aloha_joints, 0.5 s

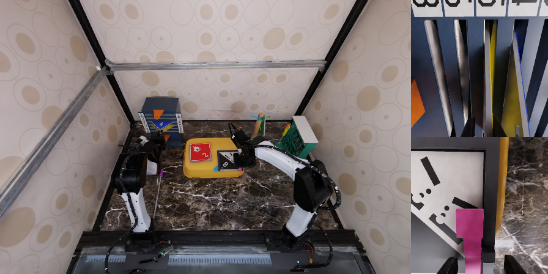R joints 31 103 80 -56 7 27, 334 -132 99, 22 1 -98, 4 -100 0, 41. L joints 2 115 46 69 4 -90, 518 308 149, 100 -5 0, 0 0 100, 17. Camera -123 54 879, 64 0 -77, -1 -100 -1
[0.030, 2.004, 0.804, 1.208, 0.071, -1.571, 0.17, 0.533, 1.792, 1.395, -0.971, 0.116, 0.478, 0.43]

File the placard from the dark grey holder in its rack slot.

[-0.068, 1.782, 0.449, 1.356, -0.043, -1.145, 0.26, 0.480, 1.958, 1.699, -1.180, 0.005, -0.113, 0.05]
